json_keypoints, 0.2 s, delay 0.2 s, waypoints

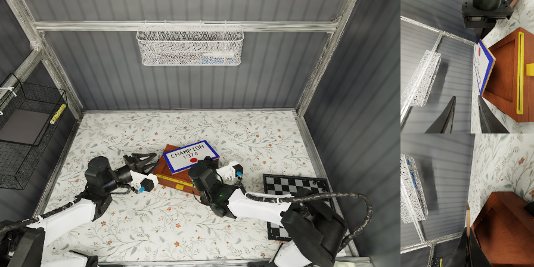R 344 -83 164, 94 -2 -33, -33 -9 -94, 4. L 321 108 198, 59 -79 -13, -33 -9 -94, 40. Camera -122 -49 882, 63 -1 -77, -2 -100 0
{"right": {"points": [230.7, -80.8, 204.0, 347.8, -82.3, 175.3, 339.8, -84.5, 152.9]}, "left": {"points": [250.0, 203.6, 213.8, 311.4, 105.6, 170.2, 331.2, 111.1, 226.1]}}

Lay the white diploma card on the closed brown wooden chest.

{"right": {"points": [230.6, -81.7, 204.6, 347.0, -83.0, 173.7, 340.3, -84.8, 154.9]}, "left": {"points": [249.1, 202.2, 206.5, 309.6, 103.7, 162.3, 329.7, 109.1, 218.5]}}
